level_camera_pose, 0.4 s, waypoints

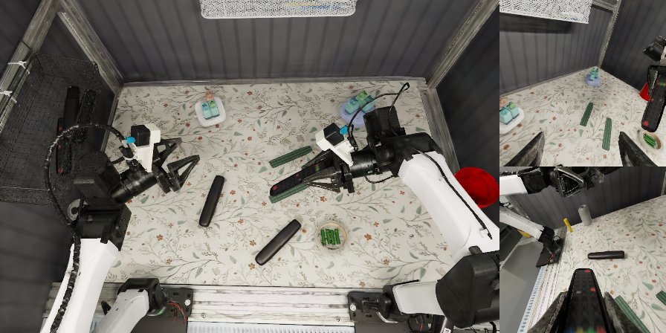R 93 613 266, -95 29 -7, 3 34 94, 35. L -182 571 312, 75 16 64, 66 -18 -73, 68. Camera 868, -6 90 43, 100 6 0
R523653317405529493503534594035 L454643328575516564566482427068

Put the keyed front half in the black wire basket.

R523654315406533492503530595000 L469650321589509544545477414074
